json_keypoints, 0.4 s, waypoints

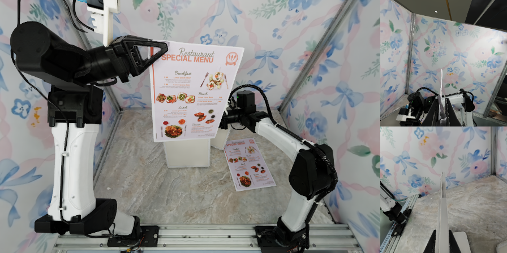R 401 7 285, -4 99 -16, 95 -1 -32, 13. L 273 135 652, 21 -96 17, -96 -17 20, 8. Camera -51 74 797, 63 0 -78, 0 -100 0
{"right": {"points": [406.0, -111.6, 304.1, 385.5, 7.0, 290.3, 416.4, 6.6, 279.9]}, "left": {"points": [248.7, 250.2, 631.8, 259.7, 132.1, 654.7, 287.0, 136.9, 648.9]}}

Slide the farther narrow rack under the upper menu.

{"right": {"points": [345.6, -131.3, 324.4, 308.8, -16.9, 317.0, 327.4, -13.1, 310.6]}, "left": {"points": [248.7, 250.2, 631.7, 263.7, 132.8, 653.8, 283.0, 136.2, 649.7]}}
